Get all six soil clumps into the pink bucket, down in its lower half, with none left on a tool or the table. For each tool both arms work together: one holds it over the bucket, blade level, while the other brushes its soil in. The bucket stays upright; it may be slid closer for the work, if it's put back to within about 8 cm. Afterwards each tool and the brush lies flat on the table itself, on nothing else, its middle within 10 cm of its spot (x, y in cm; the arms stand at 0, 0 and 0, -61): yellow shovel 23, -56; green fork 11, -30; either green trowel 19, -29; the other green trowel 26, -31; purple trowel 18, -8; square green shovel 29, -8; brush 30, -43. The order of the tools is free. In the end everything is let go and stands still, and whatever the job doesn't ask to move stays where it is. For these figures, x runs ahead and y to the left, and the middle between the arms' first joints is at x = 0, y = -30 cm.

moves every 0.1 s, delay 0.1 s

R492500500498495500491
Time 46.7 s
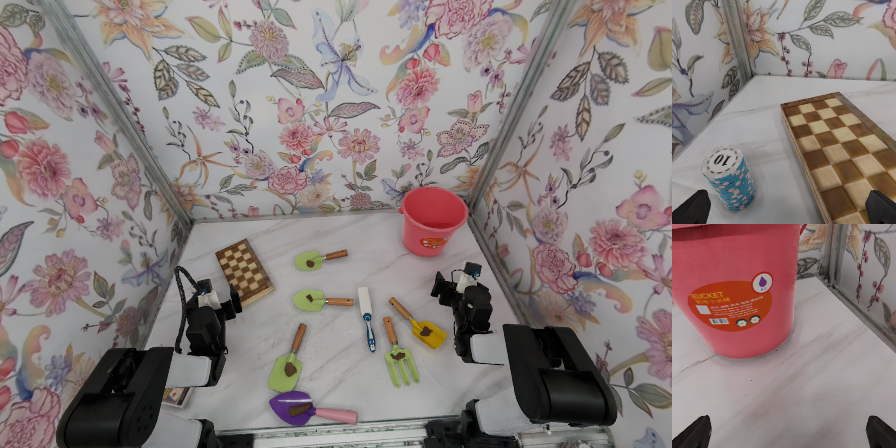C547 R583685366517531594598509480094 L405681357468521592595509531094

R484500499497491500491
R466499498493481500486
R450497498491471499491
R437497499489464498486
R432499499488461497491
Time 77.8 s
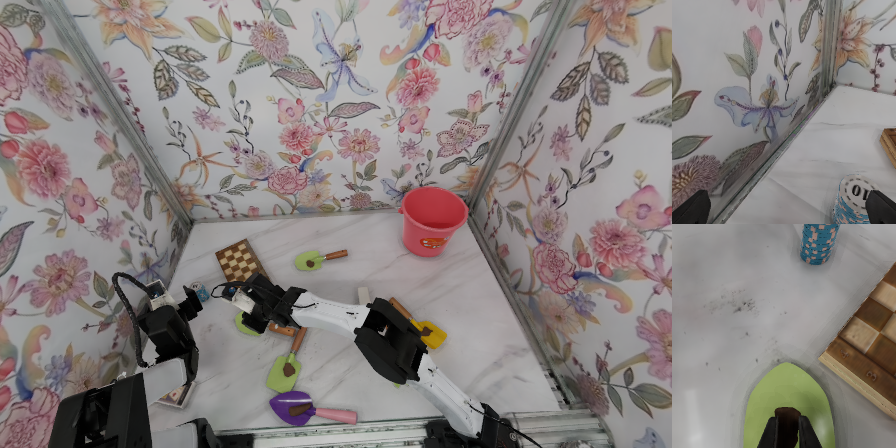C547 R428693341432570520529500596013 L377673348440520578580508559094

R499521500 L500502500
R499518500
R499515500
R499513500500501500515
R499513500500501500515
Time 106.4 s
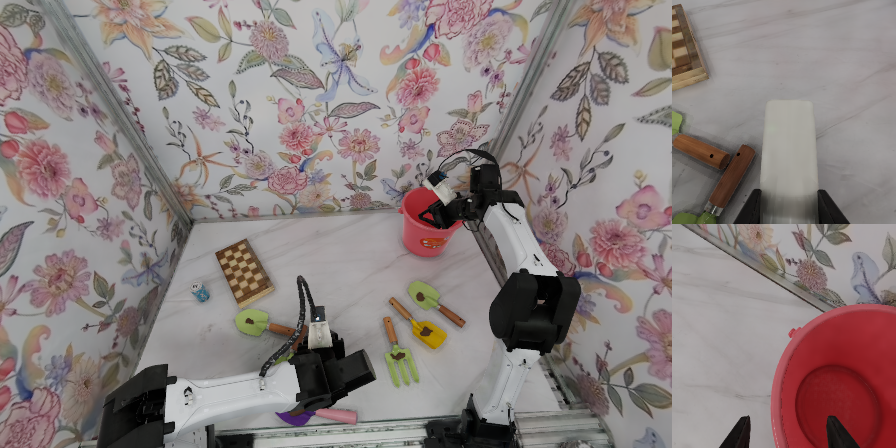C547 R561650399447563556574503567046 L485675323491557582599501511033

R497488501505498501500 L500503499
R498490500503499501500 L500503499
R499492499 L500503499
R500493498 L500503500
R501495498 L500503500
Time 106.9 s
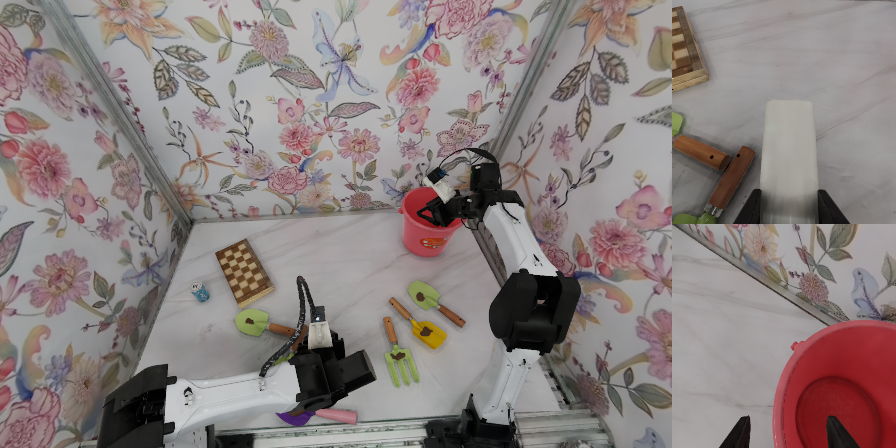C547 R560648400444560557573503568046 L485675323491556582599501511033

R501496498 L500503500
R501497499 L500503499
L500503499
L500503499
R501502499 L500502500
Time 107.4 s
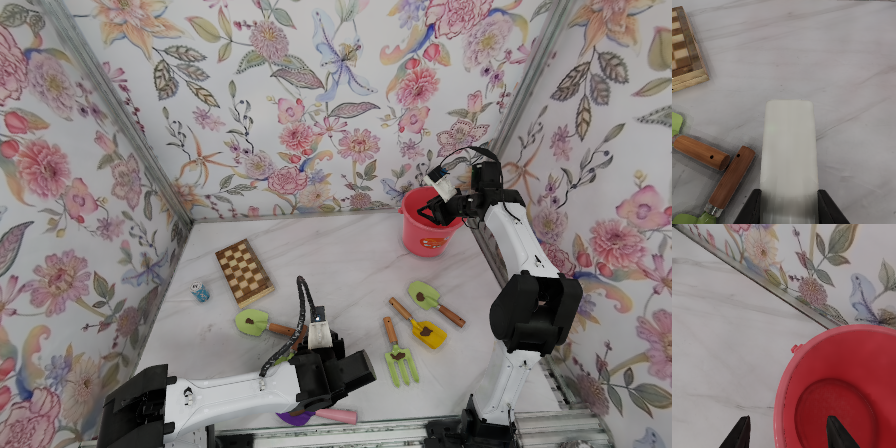C547 R560646400444559558573502568046 L485675323491556582599501511033

R501502499 L500502500
R501502499
R501502499
R501502499
R501502499
R501502499
R500502499
R497509500
R493515500
R490526503499500499500
R488531507
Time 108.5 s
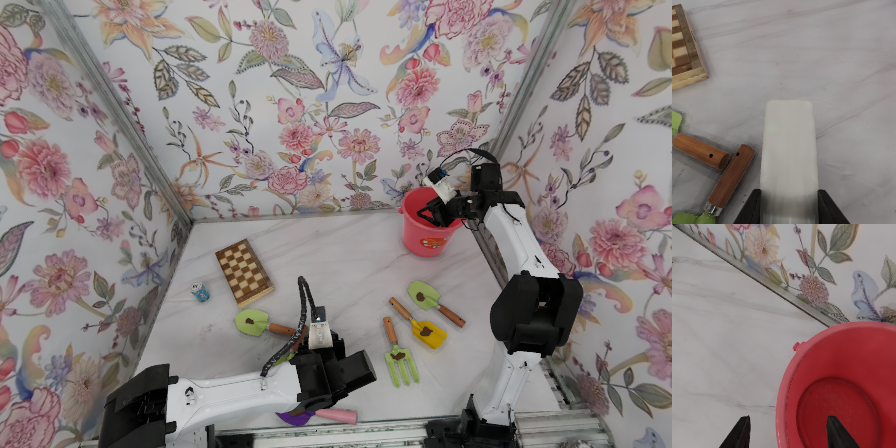C547 R559648399444560557573502569046 L485675323491557582599501511033

R490528510
R494525511
R497522512
R498523512
R497523511
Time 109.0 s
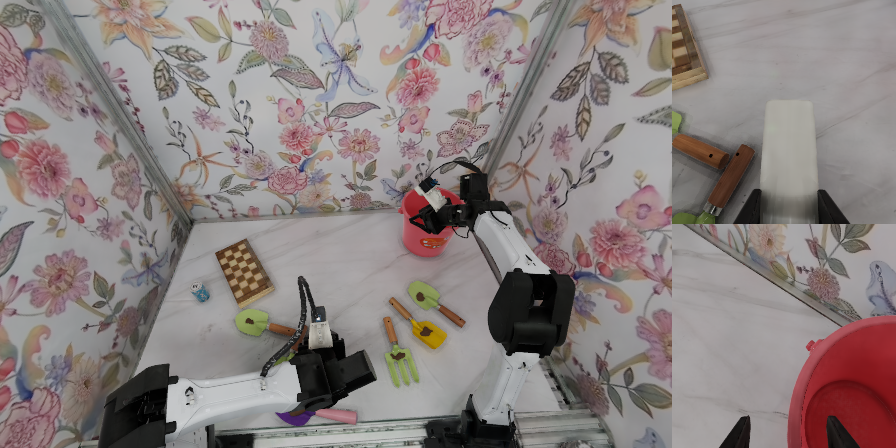C547 R555655400443560557572502569046 L485675323491557582599501511033

R497523510
R498524509498502498500
R499525509497502498500
R499527508497502499500
R498530508496501499500
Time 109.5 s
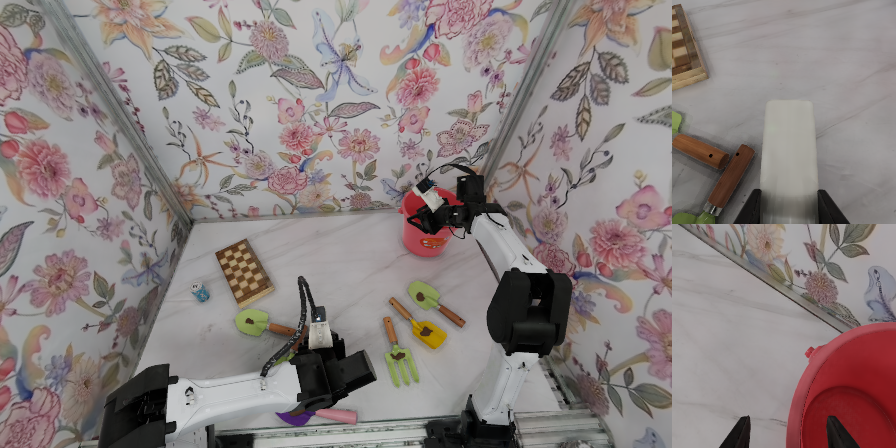C547 R554656402444558559572500569046 L485675323491557582599501511033

R499531508496501499500
R499529507496501499500
R500528507496501499500
R500527506495502499486
R500527506495501499486
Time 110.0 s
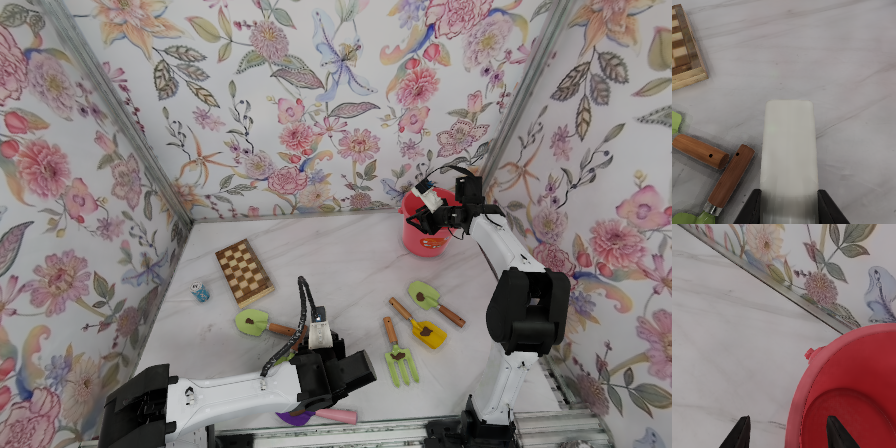C547 R554657402444558559572500569044 L485675323491557582599501511033

R500527506495501499492
R500524504496501499500
R500514502
R500503501
R500497501501501500489
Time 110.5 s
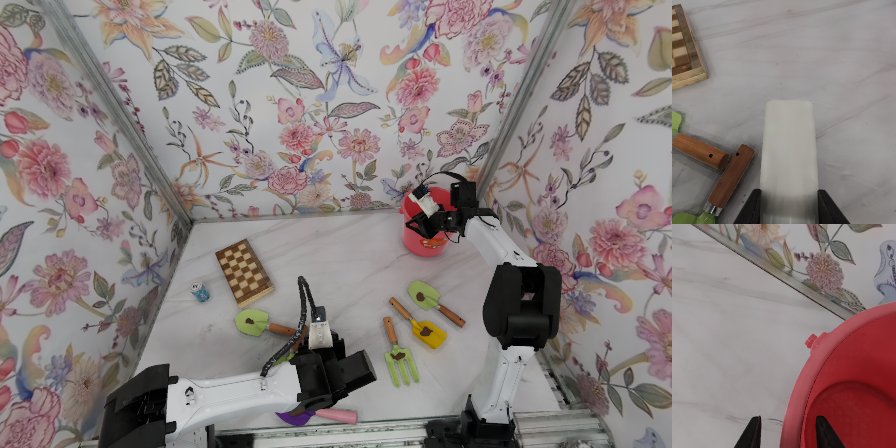C547 R554664403445561557573502569033 L485675323491557582599501510033

R500498500500500500489
R500498500500500500494
hold
hold
hold
R499499499500500500478
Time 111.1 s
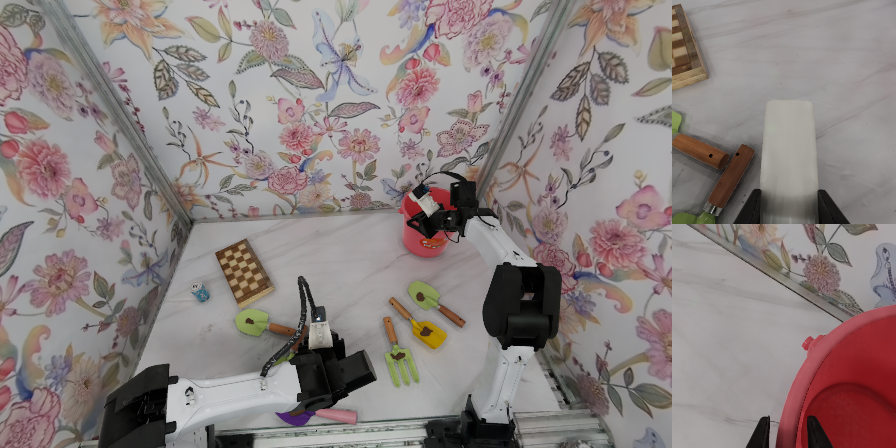C547 R554664404445561557573501568023 L485675323491557582599501510033

R499499499500500500478
R500499499500500500485
R500499499500500501485
R500499499500500501485
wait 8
R496498497
R493497496
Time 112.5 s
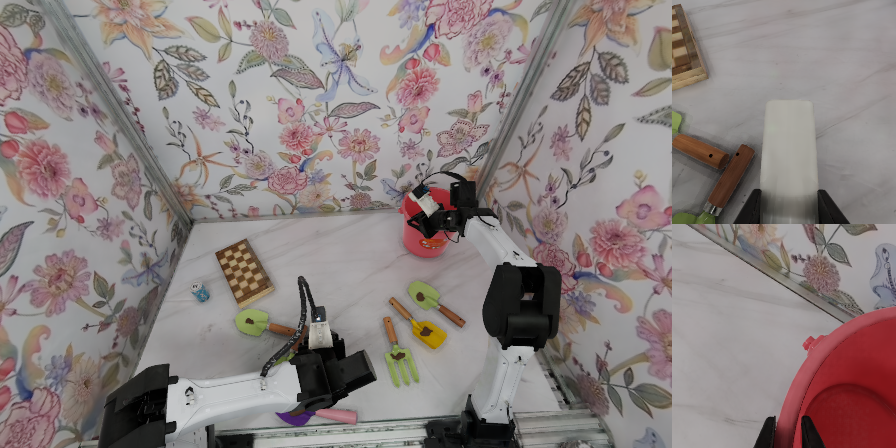C547 R554664404446561558573501568016 L485675323491557582599501510033

R486498493
R478498490
R468498486
R462498484
R461498484
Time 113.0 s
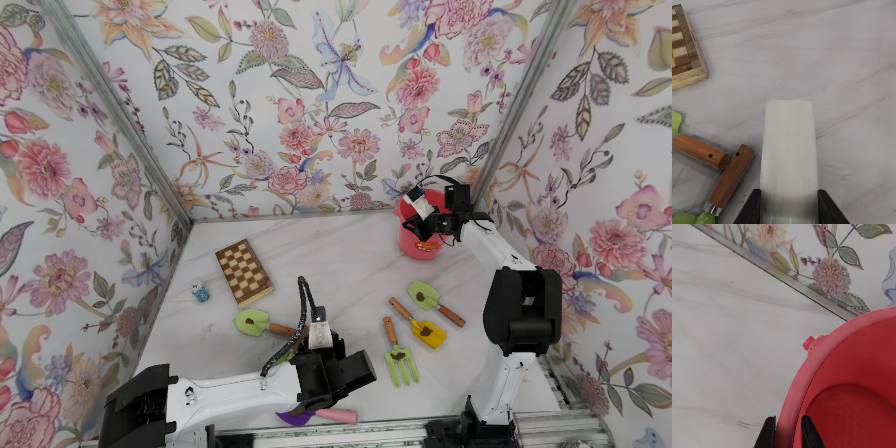C547 R548664400445560557573501569016 L485675323491557582599501510033

R463498485
R465498486
R466498487
R466498487
R465498487
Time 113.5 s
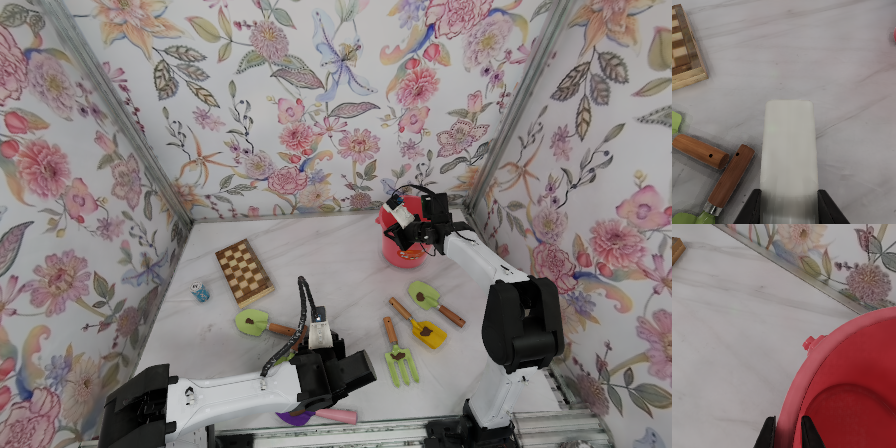C547 R532664392444561556571502570016 L485675323491557582599501510033

R465498487
R465498487
R466498488
R466498488501503500490
R466498488501503500490
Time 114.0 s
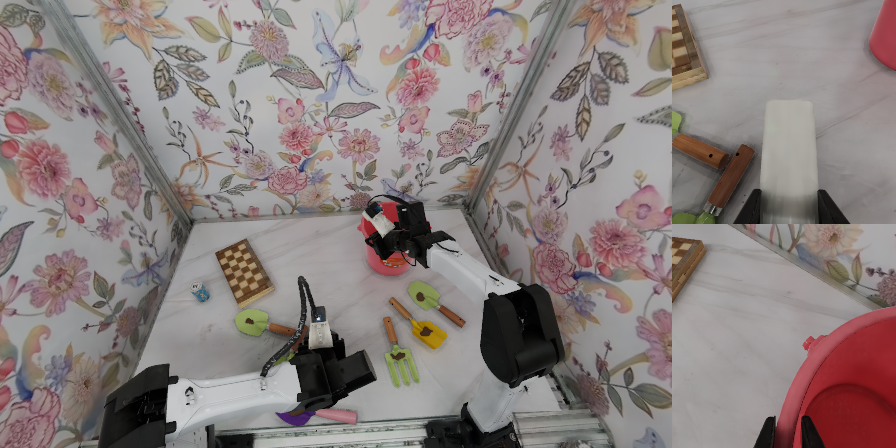C547 R518664385444561556571501570016 L485675323491557582599501510033

R466498487501503500490
R466497487501503500490
R466498487501503499490
R466498487501504499490
R467498487501504499490
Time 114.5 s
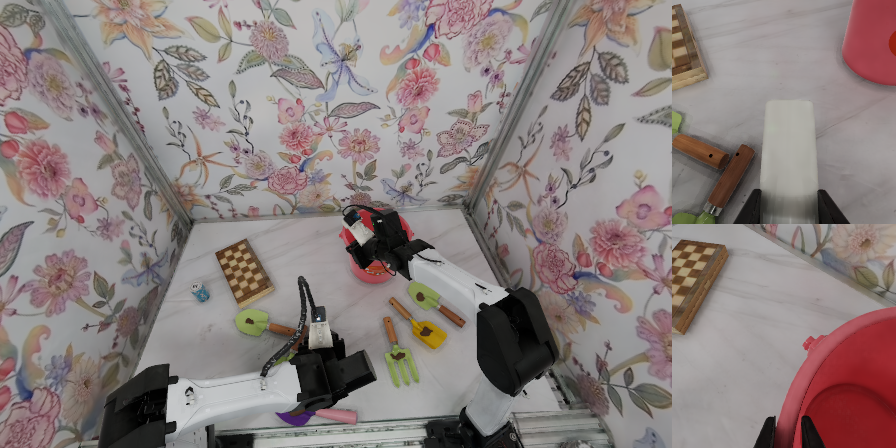C547 R503664378444562555571502571016 L485675323491557582599501510033

R468498488501504499490
R468497489501504500490
R468498490502504500490
R466497491502504500490
R476497497502503499490
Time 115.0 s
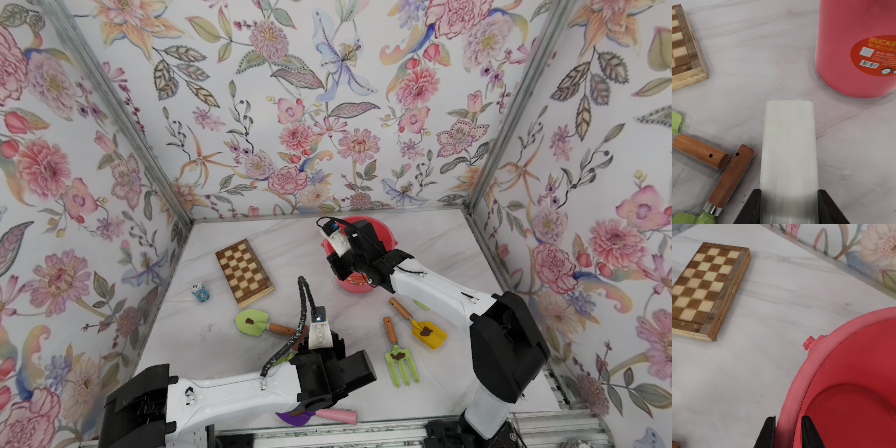C547 R490664370444562555571502571016 L485675323491557582599501510033

R477497500502504499490
R480497502502504499490
R478498501502504499490
R482498501502502499490
R485498502502502499490
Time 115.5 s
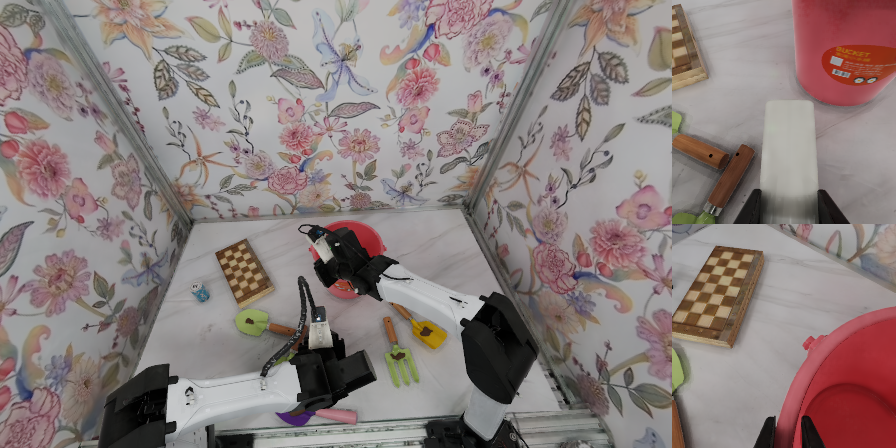C547 R481664365444562555572502570016 L485675323491557582599501510033

R487498503502502499490
R487497503502502499490
R485498502
R488497503
R488497503
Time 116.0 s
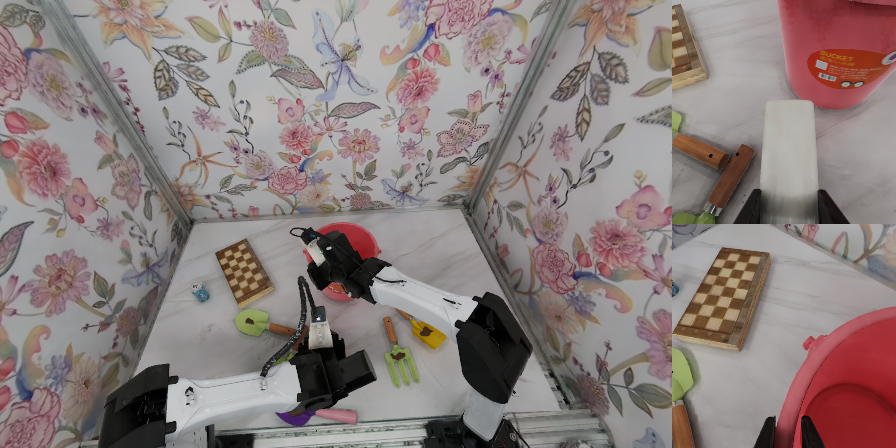C547 R477664364445562556572502569016 L485675323491557582599501510033

R488498503502502499490
R489497503502502499490
R491498504
R493499505
R495499506502501499525
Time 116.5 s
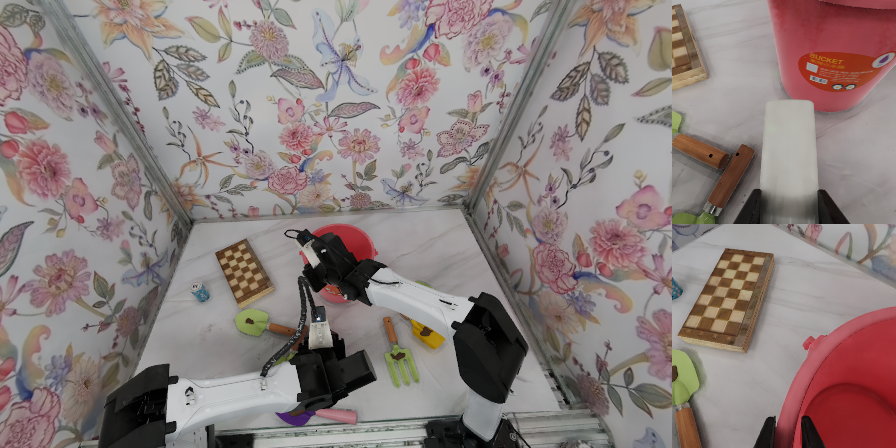C547 R475664363445562556572502569016 L485675323491557582599501510033

R495499506503501499525
R495499506503501499521
R495499506503501499500
R495497507503501499500
R498495506503501500500
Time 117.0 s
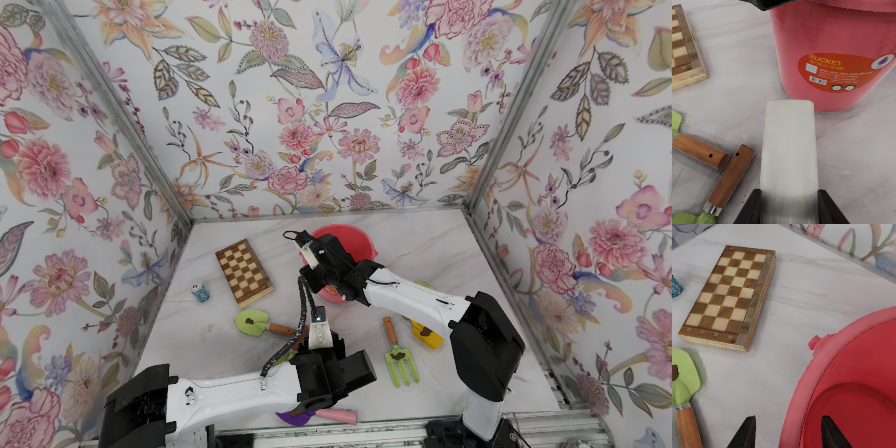C547 R474665363445563555572502569040 L485675323491557582599501510033

R500494505503501500500
R501497503
R501497502
R500497502
R500497501
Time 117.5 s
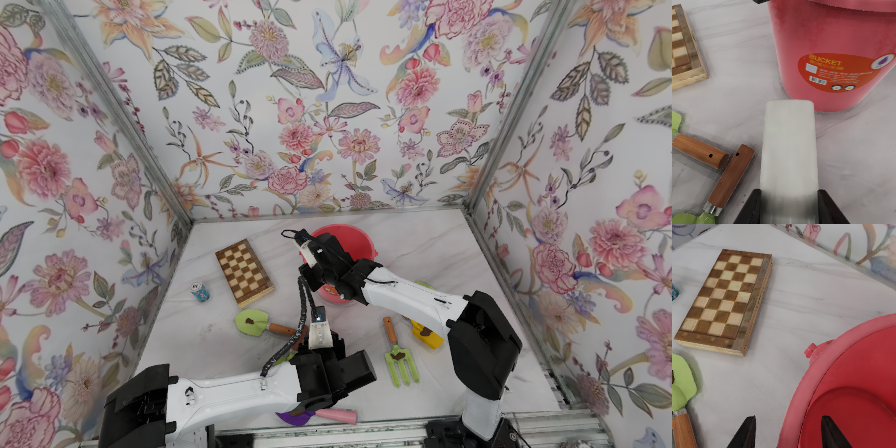C547 R474664364446562557573501568040 L485675323491557582599501510033

R500498501
hold
hold
hold
hold
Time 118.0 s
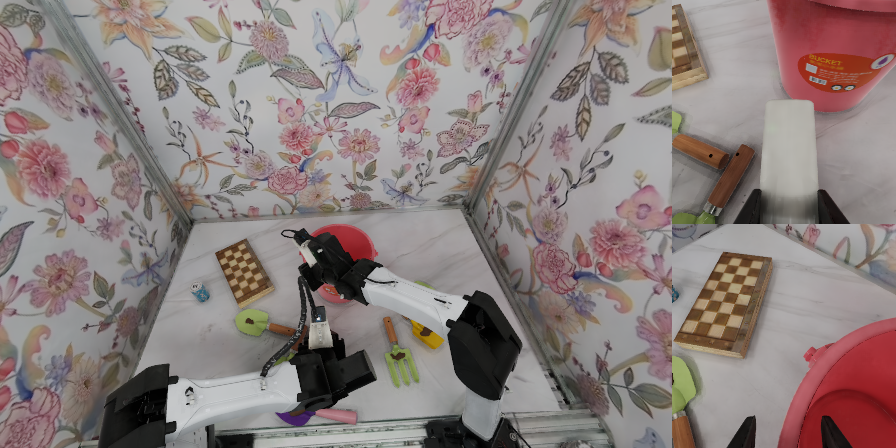C547 R473664364446561557573500569040 L485675323491557582599501510033

R501491499
R502482498
R505465495
R509451493
R527452485
R545456479
R563472472497500498500
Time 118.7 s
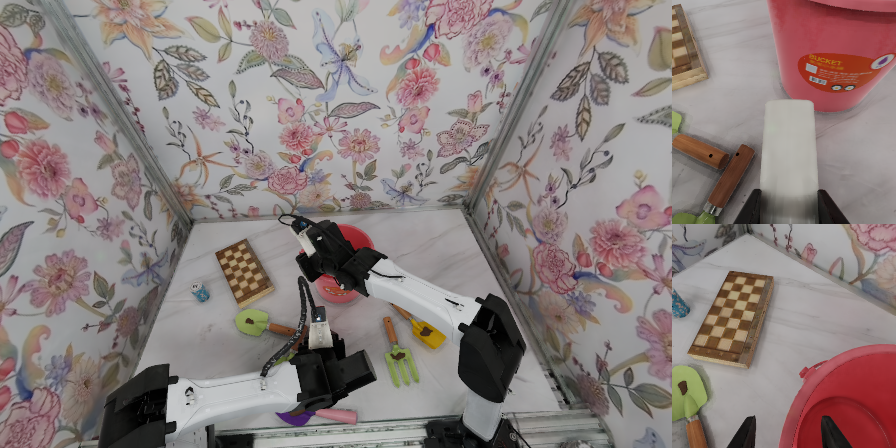C547 R475651364445559559573500569040 L485675323491557582599501510033

R573488472496500497500
R574507471494498496500
R569516470494497496500
R566521471494496497500
R564521470495495498500
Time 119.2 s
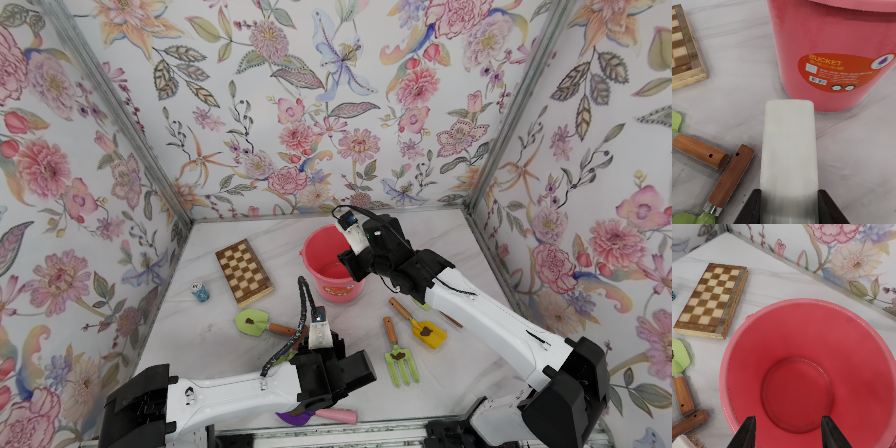C547 R504644358448560561576499565040 L485675323491557582599501510033

R562524472495494498500
R560527472495494499500
R556532472495493499500
R554536471495492500500
R550539472495492500500
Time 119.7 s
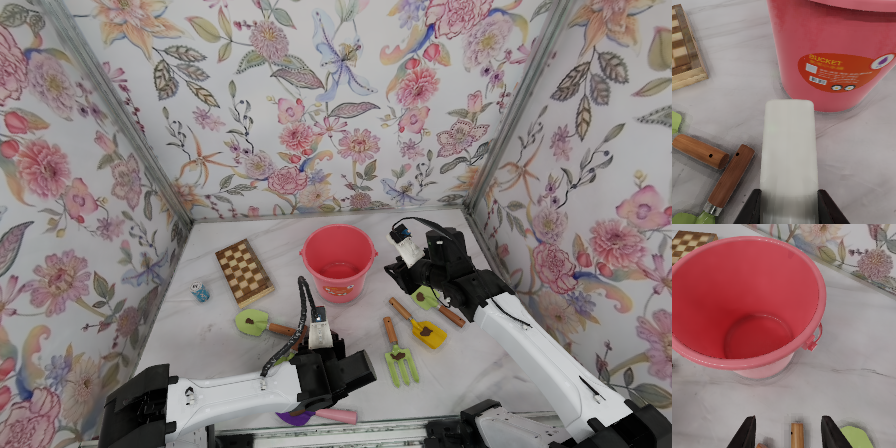C547 R533652353452562562578498563040 L485675323491557582599501510033

R548540473496491501500
R545541474496490501500
R544542474496490502500
R541542475497490502500
R539545475497489503500
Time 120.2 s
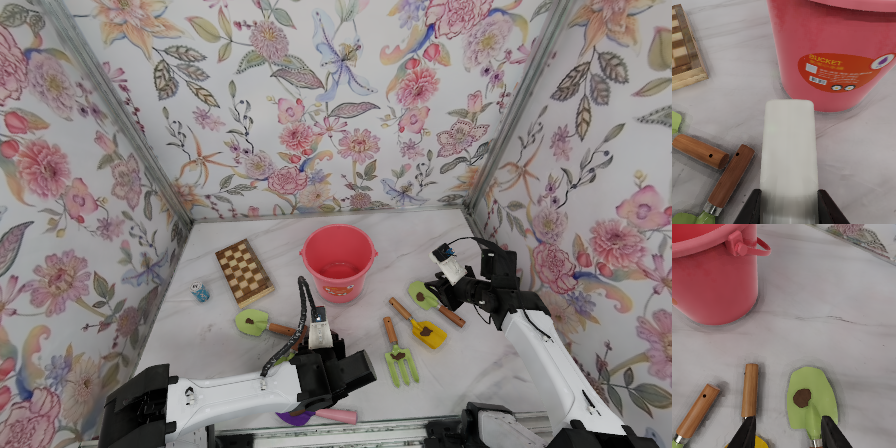C547 R560666349455565561579497561040 L485675323491557582599501510033

R537548476496489504500
R536546477497490505500
R525537479498490505500
R514528481499490506500
R498515485500491506500
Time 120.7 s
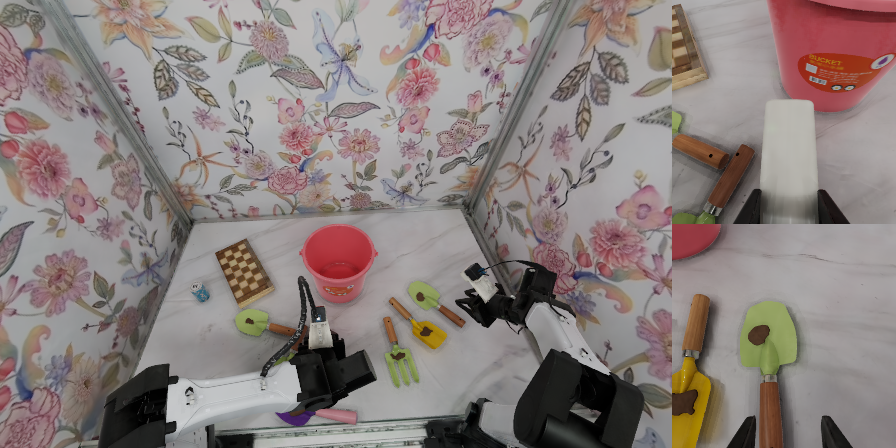C547 R583683346456569558578497562040 L485675323491557582599501510033

R489505488501493507500
R485499491500495507500
R485499491499496508500
R485499491498497508500
R486499490498498509500
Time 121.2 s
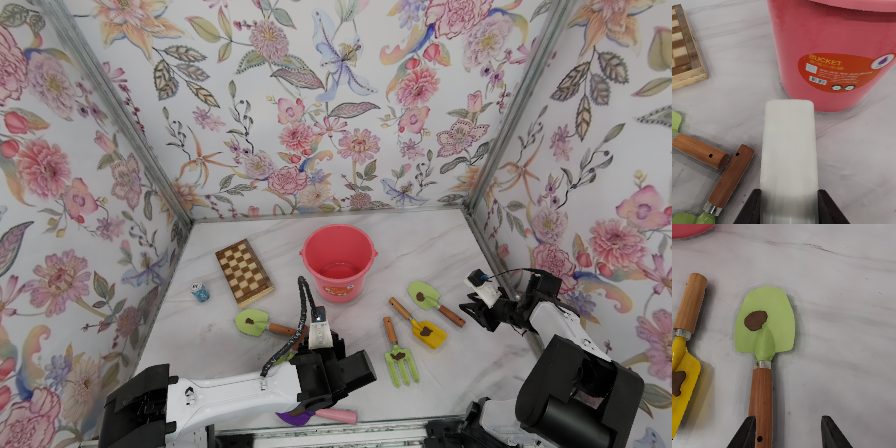C547 R584685345454568557574494567040 L485675323491557582599501510033

R487500491498499508500
R490501493498499506500
R494501495498500504500
R497500497
hold
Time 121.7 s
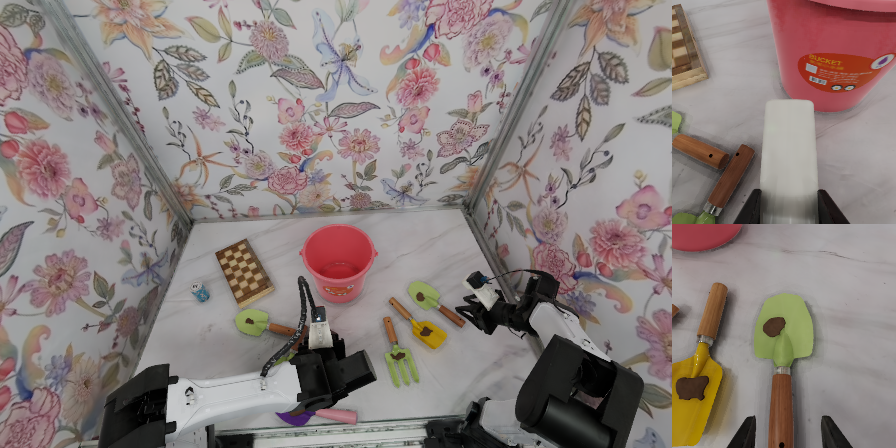C547 R581685343448566555573501568040 L485675323491557582599501510033

hold
hold
hold
hold
hold
hold
